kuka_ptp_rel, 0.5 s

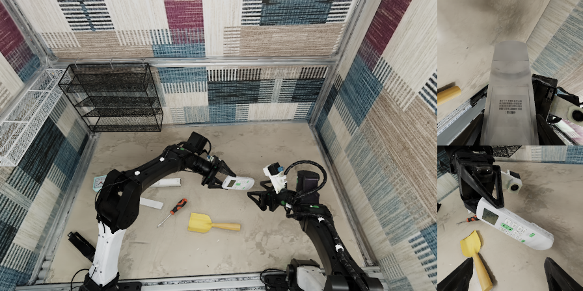R joints -5 58 30 -12 -51 -13, 278 -202 155, 56 72 -42, 65 -69 -32, 77. L joints -35 127 102 -37 62 -64, 325 -104 142, -33 -85 -41, 38 -52 77, 54. Camera -113 -54 891, 63 -2 -78, -5 -100 -1

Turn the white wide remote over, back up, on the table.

R: PTP_REL {A1 1.97, A2 1.02, A3 4.28, A4 -8.04, A5 5.76, A6 12.76}
R: GRIP(76.6)
L: PTP_REL {A1 -0.57, A2 0.34, A3 -1.92, A4 4.00, A5 -2.61, A6 13.93}
L: GRIP(13.9)
